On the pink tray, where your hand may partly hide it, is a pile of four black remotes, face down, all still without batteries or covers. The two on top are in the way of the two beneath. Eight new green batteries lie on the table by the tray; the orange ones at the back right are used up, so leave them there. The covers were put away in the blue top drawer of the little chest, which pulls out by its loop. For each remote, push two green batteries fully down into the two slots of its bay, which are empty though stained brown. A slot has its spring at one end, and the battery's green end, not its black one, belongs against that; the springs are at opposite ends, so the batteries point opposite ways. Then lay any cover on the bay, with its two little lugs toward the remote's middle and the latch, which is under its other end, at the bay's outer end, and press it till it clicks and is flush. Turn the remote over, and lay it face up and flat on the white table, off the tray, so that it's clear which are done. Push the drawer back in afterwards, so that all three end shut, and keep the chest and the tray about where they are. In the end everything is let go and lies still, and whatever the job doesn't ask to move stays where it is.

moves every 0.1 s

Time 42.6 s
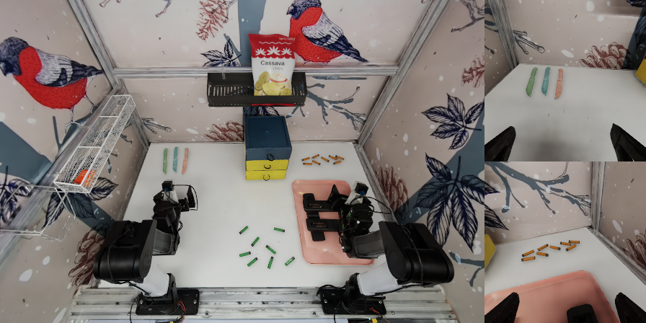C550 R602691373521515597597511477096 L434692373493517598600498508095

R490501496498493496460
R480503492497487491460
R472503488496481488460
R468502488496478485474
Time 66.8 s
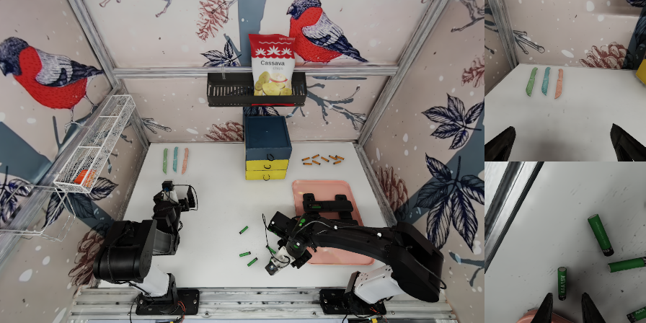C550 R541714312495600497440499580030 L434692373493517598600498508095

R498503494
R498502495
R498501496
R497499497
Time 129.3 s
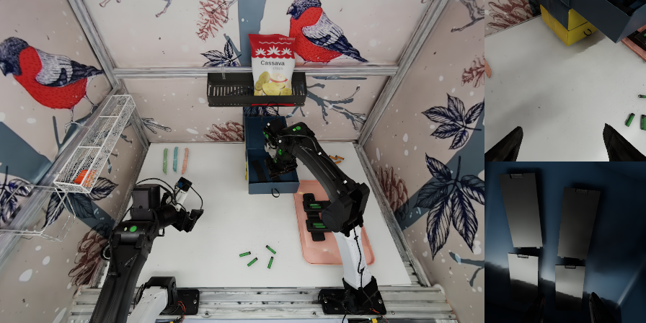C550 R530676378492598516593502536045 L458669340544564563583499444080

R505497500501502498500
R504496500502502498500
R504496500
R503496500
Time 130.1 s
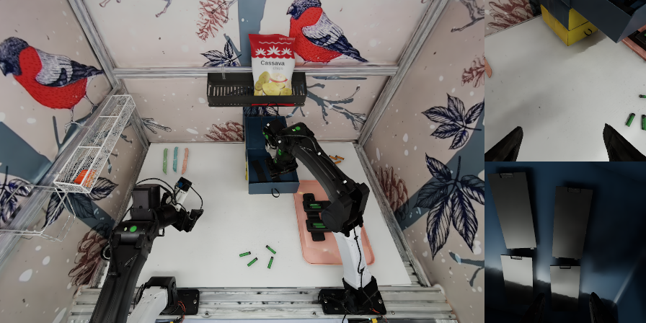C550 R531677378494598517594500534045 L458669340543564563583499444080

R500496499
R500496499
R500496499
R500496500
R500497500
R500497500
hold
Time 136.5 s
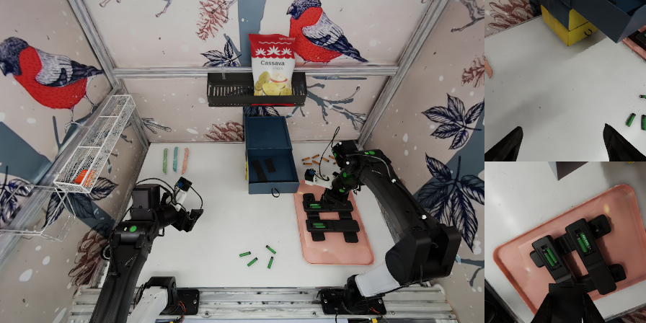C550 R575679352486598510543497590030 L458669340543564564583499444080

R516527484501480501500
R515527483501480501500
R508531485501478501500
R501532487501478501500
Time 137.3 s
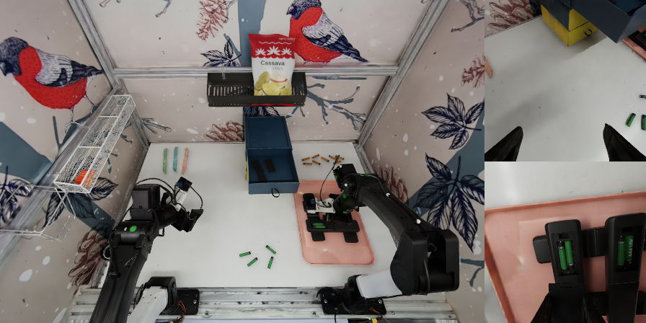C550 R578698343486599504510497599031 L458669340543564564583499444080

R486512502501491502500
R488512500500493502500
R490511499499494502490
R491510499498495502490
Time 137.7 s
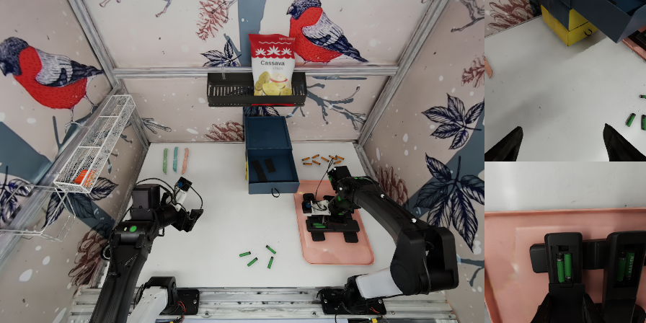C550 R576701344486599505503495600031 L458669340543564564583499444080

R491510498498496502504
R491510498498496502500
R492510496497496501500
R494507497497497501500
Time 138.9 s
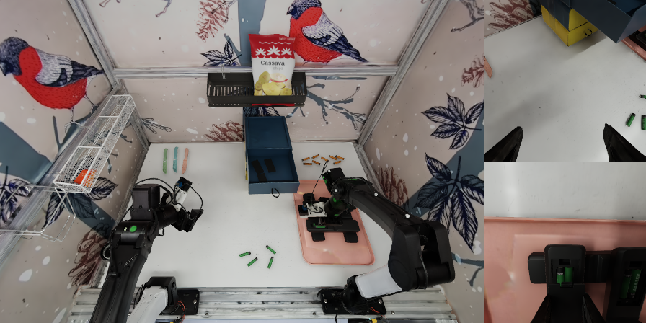C550 R573704344485599504498496600031 L458669340543564564583499444080

R499500499499500501504
hold
R498501499
R495502499
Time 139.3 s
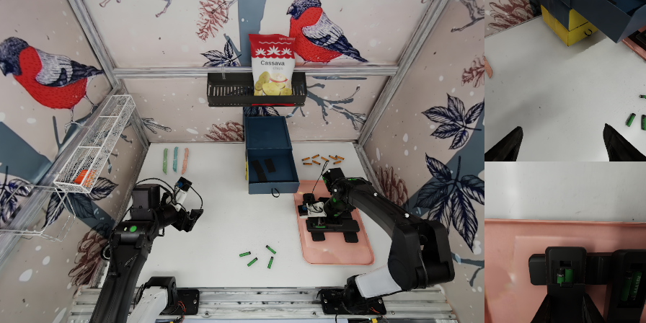C550 R572704344484599503498497600031 L458669340543564564583499444080

R496501499
R495502499500501499490
R494502500500502499504
R495502501
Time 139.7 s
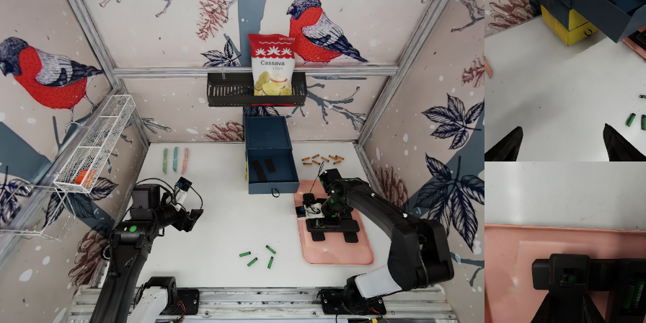C550 R570705343484599502496498600031 L458669340543564564583499444080

R498505502500503499500
R501507504501503499490
R501509504501503499490
R501509505502503499504
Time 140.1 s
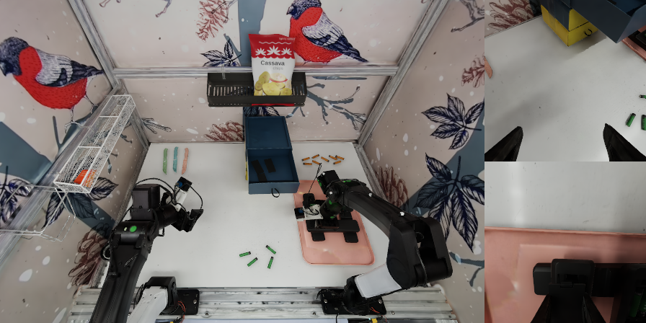C550 R570707342484599500496499600031 L458669340543564564583499444080

R501508506502503499500
R501508506502502499500
R501506506502502499490
R501504505
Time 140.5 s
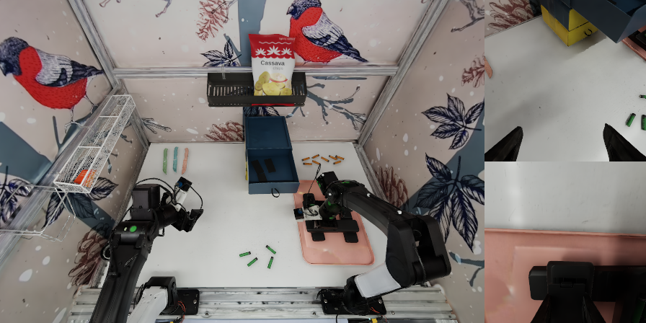C550 R570709343484599501497498600031 L458669340543564564583499444080

R501503503502502499504
R501501504
R501501503
R501499503
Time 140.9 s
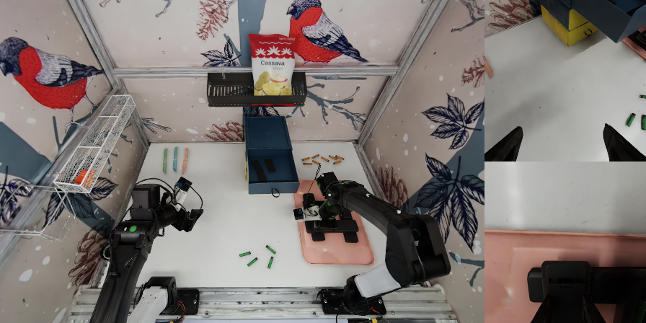C550 R570710343484599501497498600031 L458669340543564564583499444080

R501499503501502499490
R501499503501501499504
R501499502
R501499502
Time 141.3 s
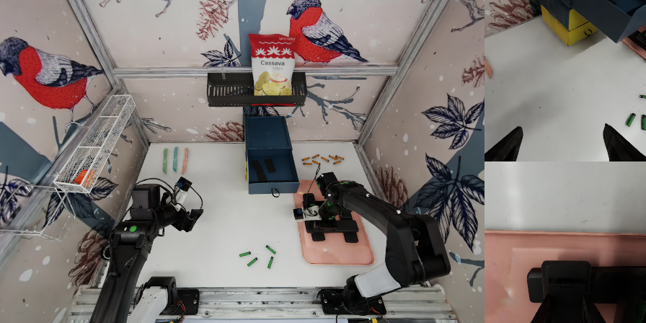C550 R570710343485599502498498600031 L458669340543564564583499444080

R501499502501500500490
R501499502
R500499501501500500504
R500499501501500500514
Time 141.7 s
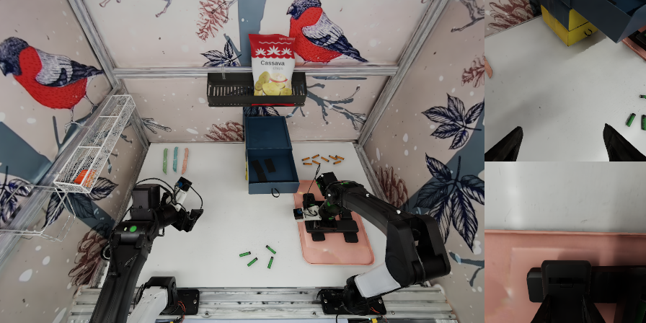C550 R570710343485599502498498600032 L458669340543564564583499444080

R500499501500500500513
R500499501500500500509
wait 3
R500496500
R500493500
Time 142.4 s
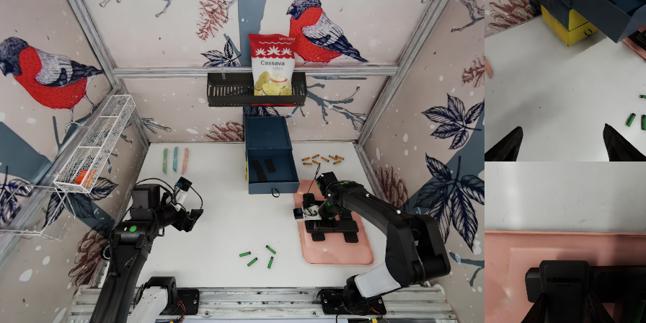C550 R570710343485599502498497600042 L458669340543564564583499444080

R500491500
R500489500
R501489498
R501489498
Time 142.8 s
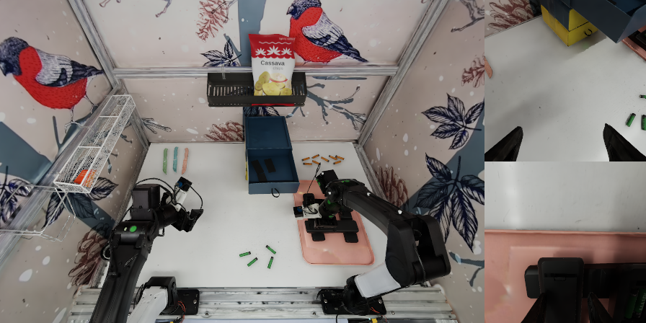C550 R569708344485599503498497600042 L458669340543564564583499444080

R504490497
R506492497498499501500
R506494497
R507494497498498502500
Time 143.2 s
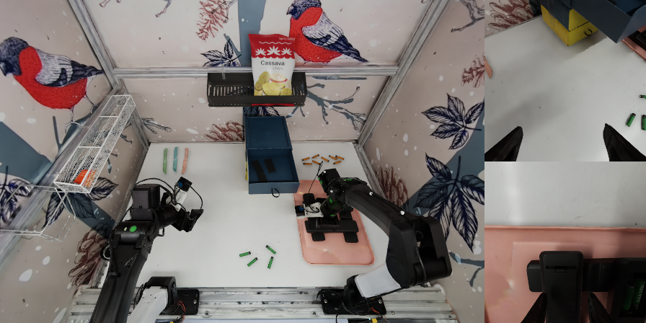C550 R571706344485599502499498600042 L458669340543564564583499444080

R507494497497497503500
R505495497497497503500
R501496497498497503460
R498498496498497503460
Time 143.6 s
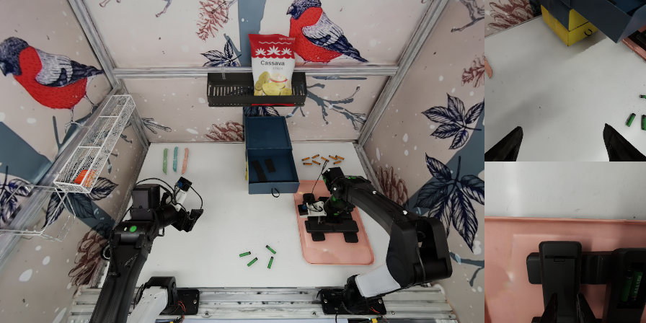C550 R573705344485599502498498600011 L458669340543564564583499444080

R497499495498498502480
R497499496498498502500
R498499496498499502500
R498499496498499502500
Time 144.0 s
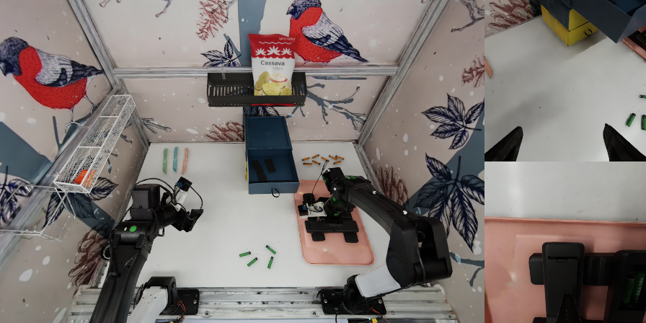C550 R573705344484599500497499600000 L458669340543564564583499444080

R498502498
R499505499
R500507500
R501510500
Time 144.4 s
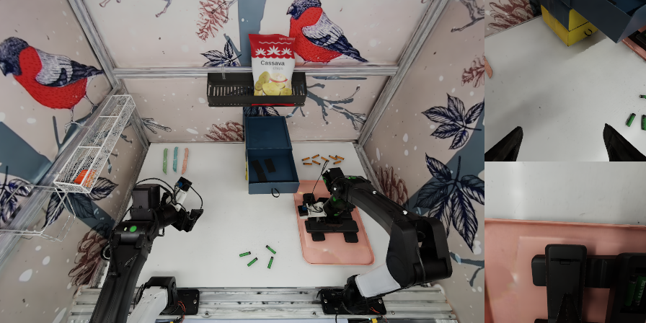C550 R572705343483598500496499600000 L458669340543564564583499444080

R501513500
R501515500
R500516500
R500516501
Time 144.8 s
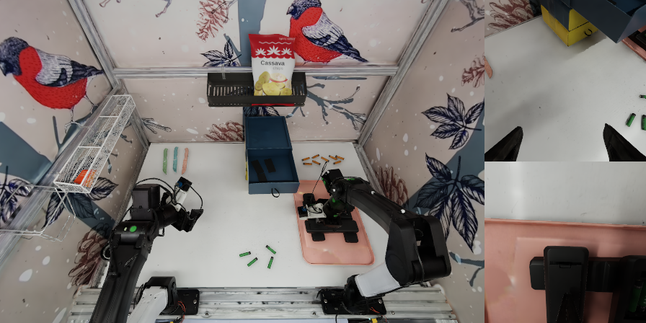C550 R572707343483598499496500600000 L458669340543564564583499444080

R501515500
R501515499
R502515498499500499500
R502514497
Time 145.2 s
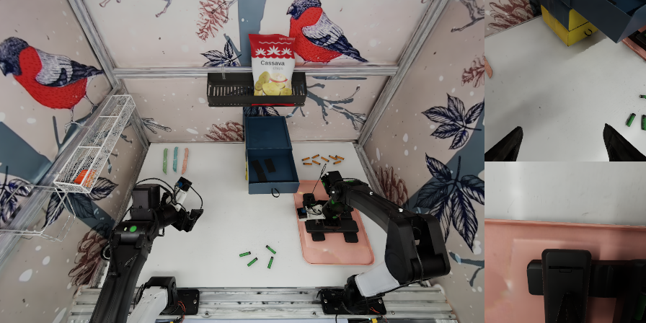C550 R572710343483598500496500600000 L458669340543564564583499444080

R503515496497500498500
R503516494497500498500
R504516494497500498500
R504517493497500498500
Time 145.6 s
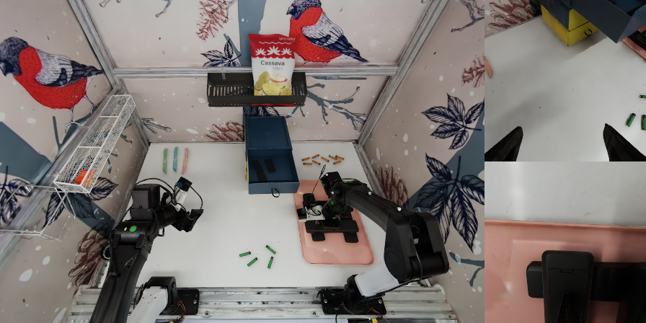C550 R572711343482598499496500600000 L458669340543564564583499444080

R505519492496500497500
R506521491495501497500
R500500500500500500500
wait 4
R500496501501500500540
R500491501501500500540
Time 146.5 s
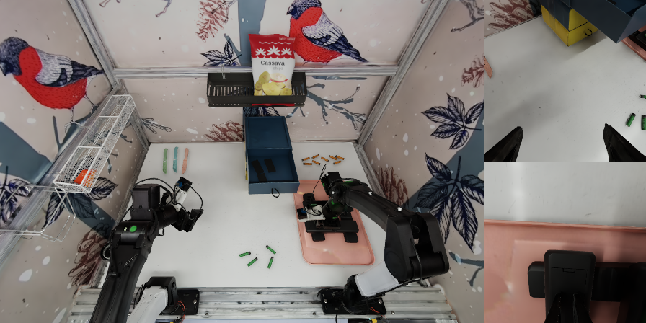C550 R572710343482598498496501600027 L458669340543564564583499444080

R500487502501500500526
R501484501
R509486500502500502527
R517491498502501505527
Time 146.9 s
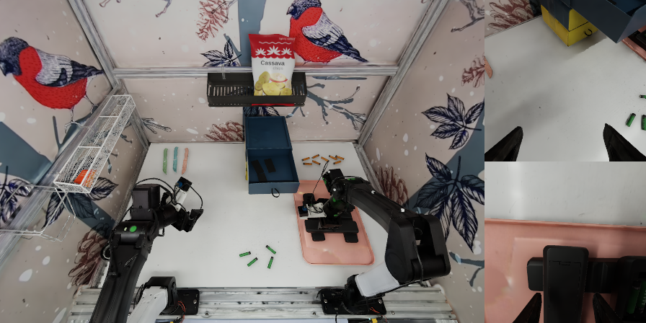C550 R573707344481598500496499600059 L458669340543564564583499444080

R521497498502501507514
R520502496502500508500
R512510494501498507500
R506514495502497506500
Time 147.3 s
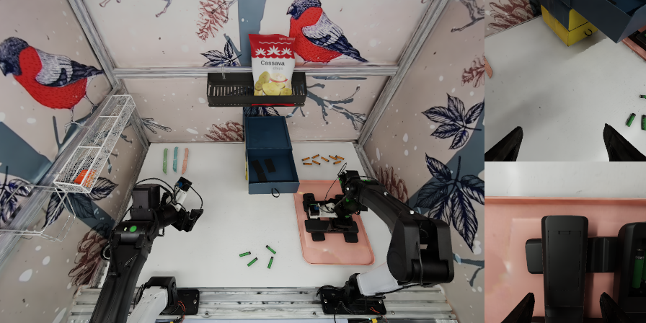C550 R580708344475597502500498600066 L458669340543564564583499444080

R501513498503497504500
R499513500502498503500
R499512501
R499513501
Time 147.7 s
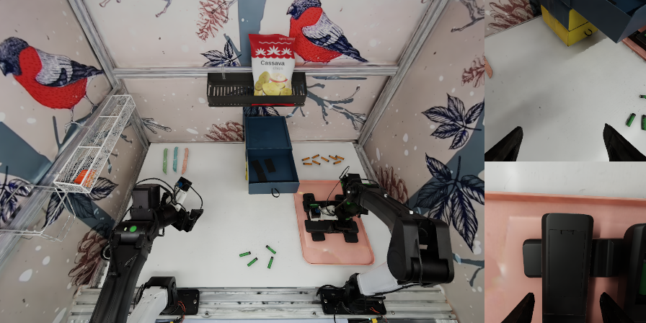C550 R581710344472596503497496600066 L458669340543564564583499444080

R499514499
R500514499
R500514499
R500512499
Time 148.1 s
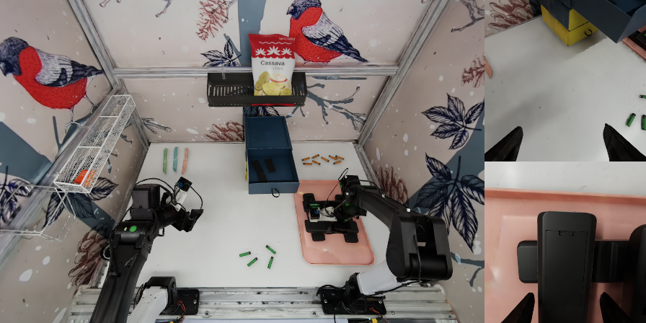C550 R580713344472596503497496600066 L458669340543564564583499444080

R500510498
R500507498
R500506497
R500506496
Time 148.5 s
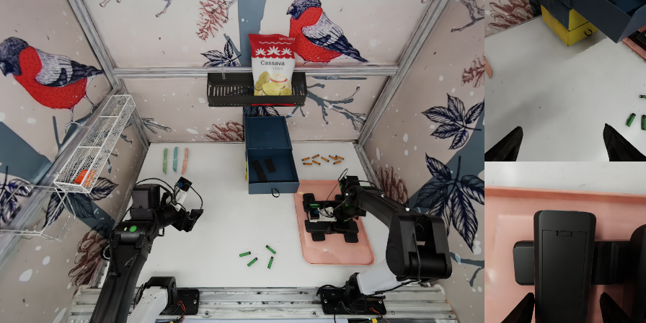C550 R580714344472596504497495600066 L458669340543564564583499444080

R500506496
R500505497
R500502499
hold
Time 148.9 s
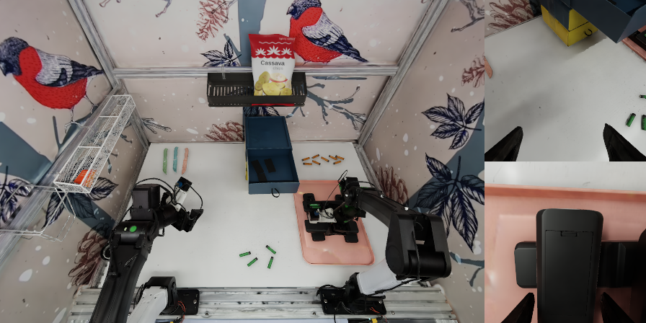C550 R581715344471596503497496600066 L458669340543564564583499444080

hold
hold
R500500499500500500464
R500500499500500500464
R500500499500500500481
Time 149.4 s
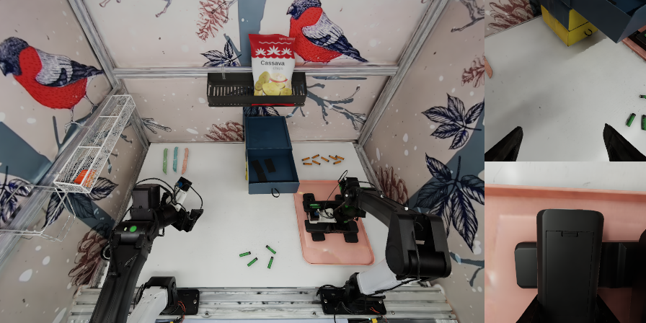C550 R580715343471596503498496600048 L458669340543564564583499444080

R500500500500500500483
R500500500500500500483
R500500500500500500483
R500492500 L504499499500501497510
R500484500 L507499497499502495510
R498470500500502502490 L512497495499503491506
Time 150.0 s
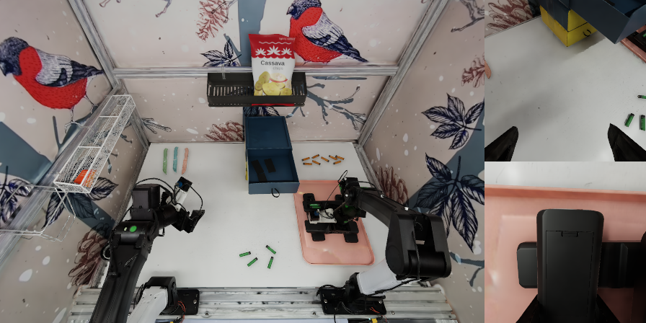C550 R580715343471596502498498600048 L458669340545563563582498443090

R497456501500504503490 L516497493498503488500
R490449502500508508490 L521497491497504485500
R484451499498511512490 L524497489497505483500
R477457493495515516490 L526497488496506481500
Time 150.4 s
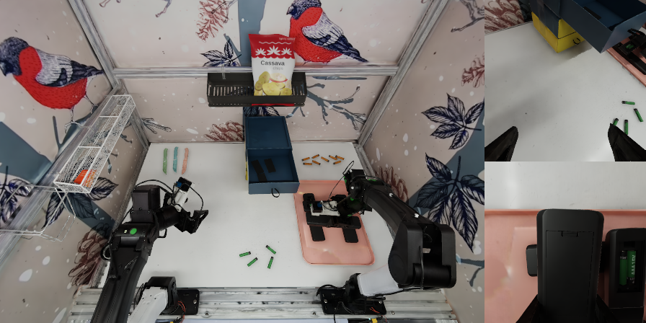C550 R578703344465594505503496600048 L463667338554558561580487442090

R473460492493517519490 L528496487496506480500
R470459494493518521490 L529495487496506480500
R468457497494519522490 L529495487496506480500
R467456498495518524490 L528494487496506480500
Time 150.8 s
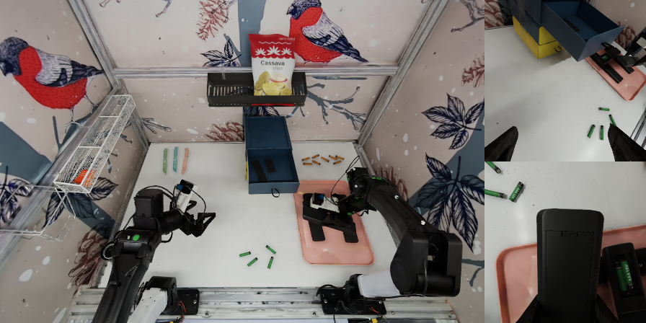C550 R571694342450587506520505598048 L470666335566549557574472439090

R467456498495518524490 L526494488496506480500
R466455499495515526490 L526493488496506479500
R466455499495514527490 L526492489497506479500
R465455499495511528490 L527491489497506480500
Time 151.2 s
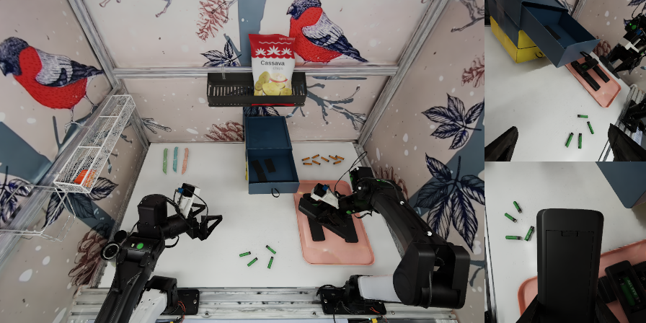C550 R564685341434574511532516593048 L477664331577537553564457437090

R465455499496510529490 L526489489497506480500
R465456498496508530490 L525488490497505480500
R466457498497508531490 L524489490497505480500
R466456499497507531490 L524488490498505480500
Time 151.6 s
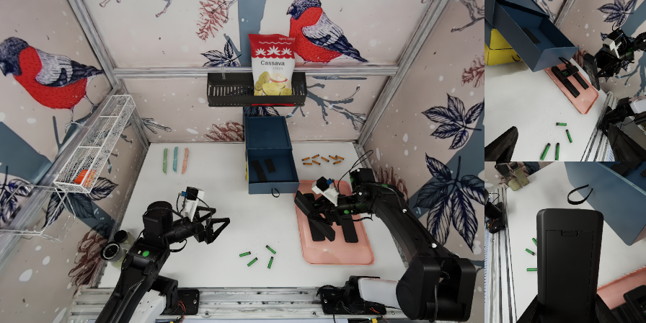C550 R555676340419557514536530588048 L484662328585524547552444435090

R467454501497506531490 L523487491498504480500
R469453503497505529490 L522486492499504480500
R471453504497504528490 L520485493499502481500
R474455503497503525490 L518485495499501481500
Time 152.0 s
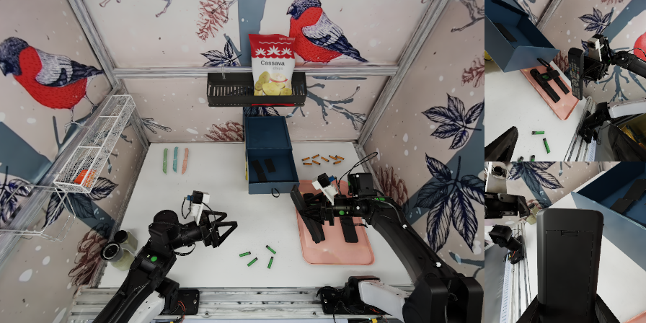C550 R547668339409537518534544583048 L491661324591510541537434434090

R476455503497502524490 L517485496500501482500
R478455504498502522490 L515486498499500482500
R480456504499501520490 L515487499499500483500
R481455504500501519490 L514486499500500483500
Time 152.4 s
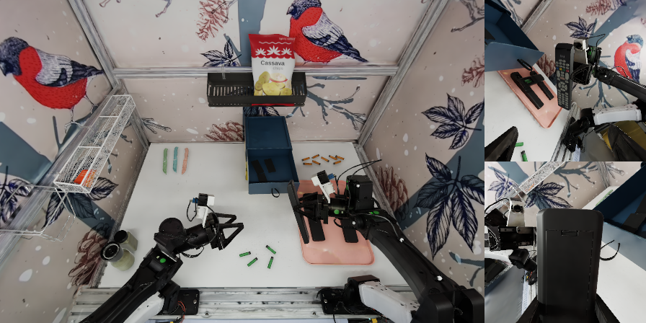C550 R541663339404521519528558577048 L497659322593498536524428435090

R481454503501501519490 L513486500500500484500
R481454501501501519490 L511486502501500484500
R481453501501502520490 L509485502501499485500
R479449503501504521490 L509484502501500485500
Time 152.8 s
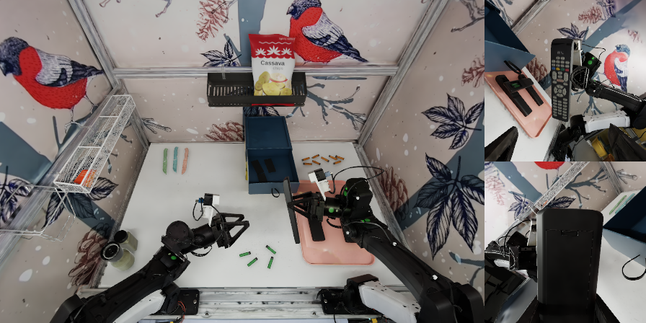C550 R534657338402508517517568571048 L502659323593489535514423437090

R478449504501505522490 L508484501502500485500
R485455505503506518490 L504485500503499488500
R486462506503506516490 L501487499503499490500
R487466507503506514490 L499487498503499491500
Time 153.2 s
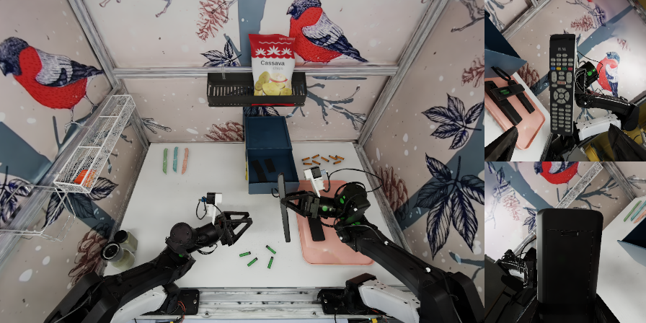C550 R528651337401497517509574566048 L505656324592480534507423437090

R484471506503505513490 L500493499501500493500
R487475506503506512490 L501497498500500495500
R490475505504506511490 L501497497500500496500
R492474505505506511490 L501498497500500496500
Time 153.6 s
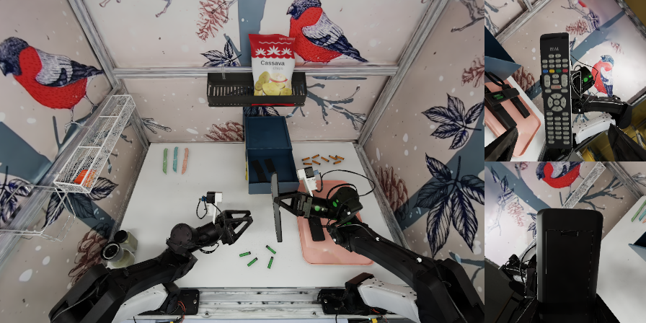C550 R523651337402492517505578562048 L505654324591476533503423436090

R493474505505506510490 L501500499499500497500
R493475505505505510490 L501502499499499497500
R493475504505505510490 L500501499
R495475504506505510490 L500500498
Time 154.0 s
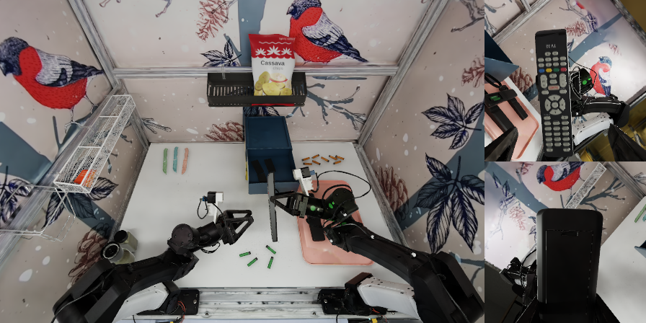C550 R520650337402490518503580560048 L506654324591474533502423436090

R498475504507505509490 L499501499
R501475504507505508490 L499502498
R502476503507505507490 L499503499
R502476502507504507490 L500503499
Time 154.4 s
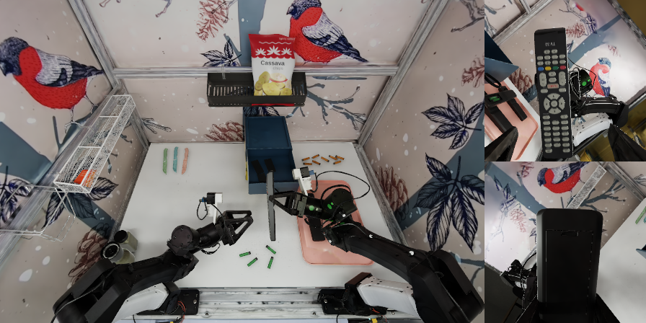C550 R519650338403489519503580560048 L506654324590473534501423436090

R502476502507504507490
R502477501507503507490
R502480500507502505490
R501484499506501504490
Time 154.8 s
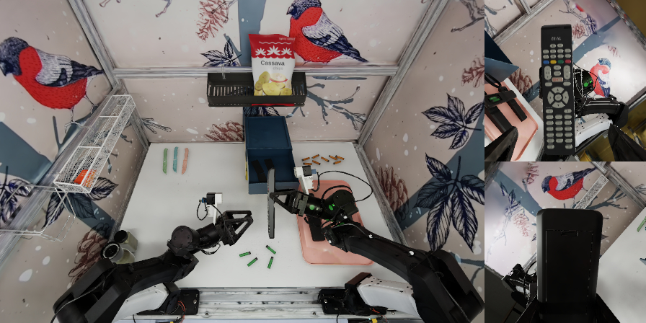C550 R520647339404484522501578562048 L506654324590473535501423436090

R501488499504501503490
R500491499503500502490
R500494500
R500497500
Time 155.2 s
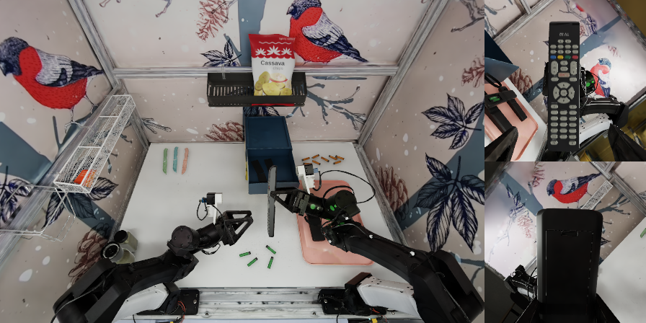C550 R520644338404481522500576565048 L506654324590473535501423436090

hold
R500502500
R500502500
R500502500
R500502500
R500502500
R500502500
R500502500
R500502500
R500502500
R500502500
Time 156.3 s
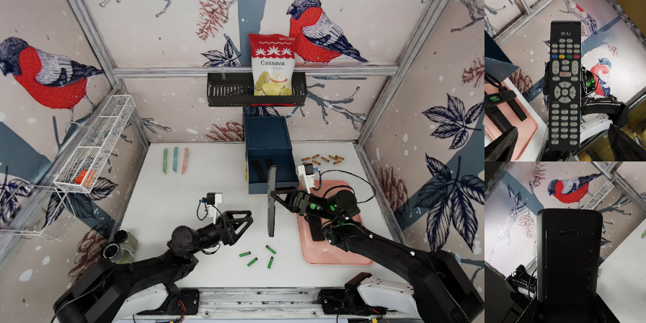C550 R520644338404481521499576565048 L506654324590473535501423436090

R499502500
hold
hold
hold
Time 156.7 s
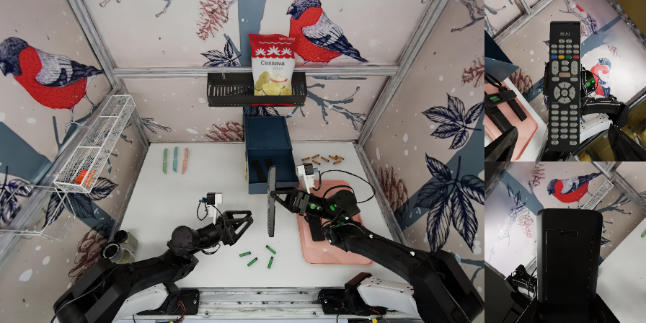C550 R520644338404481521500576565048 L506654324590473535501423436090

hold
L506499502
L511497504
L520492507
L523483511502499498500
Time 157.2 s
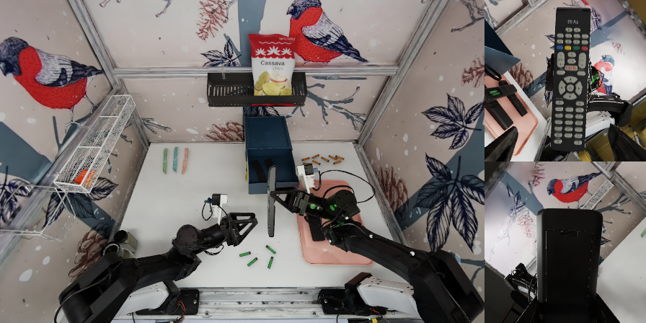C550 R520644338404482521500576565048 L510656324591476533501421439090

L519480512503498497500
L515483512503497498500
L513485510503497498500
L513486509503498498500
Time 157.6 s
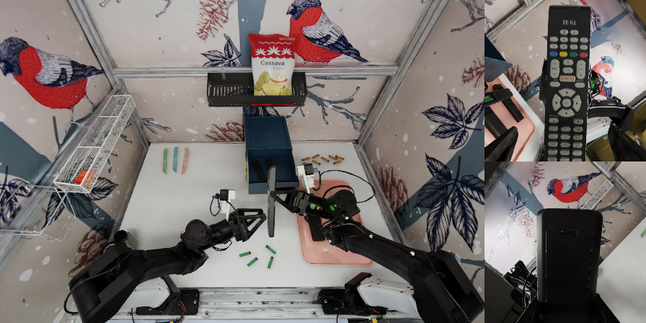C550 R520644338404482521500576565048 L515654326591475533501421438090

L510488508502498498500
L508488508502498498500
L508487507503498498500
L509486507503498498500
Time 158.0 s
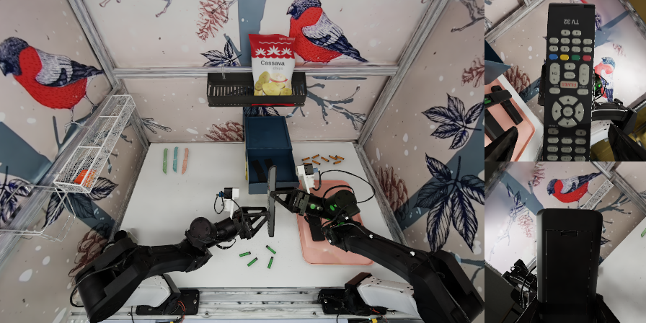C550 R520644338404482521500576565048 L518653327591475533501421438090

L509487507503498498500
L509488507502498499500
L506489507502498499500
L504490506502498499500
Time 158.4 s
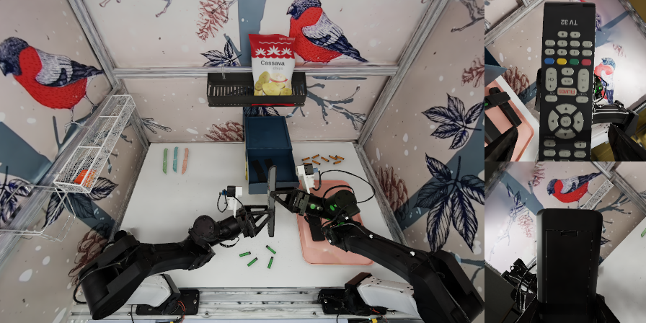C550 R520644338404482521500576565048 L520652328591475533501421438090

L502492505502498499500
L502492504
L502492504
L502491504
